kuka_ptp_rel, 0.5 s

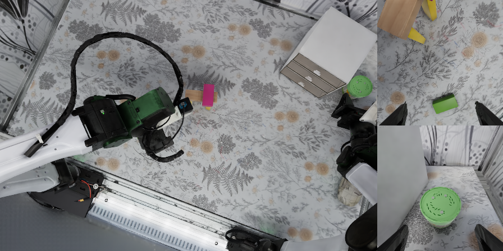R joints -20 118 53 42 -21 -9, 502 -430 58, 93 3 -37, 4 -100 0, 86. L joints -44 83 62 -51 3 3, 226 85 121, 21 -23 -95, -73 -69 1, 86. Camera 159 -21 768, 14 6 -99, 35 -94 0

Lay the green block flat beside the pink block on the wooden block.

R: GRIP(87.3)
L: PTP_REL {A1 -6.66, A2 -8.50, A3 -18.27, A4 7.87, A5 -6.58, A6 -18.51}
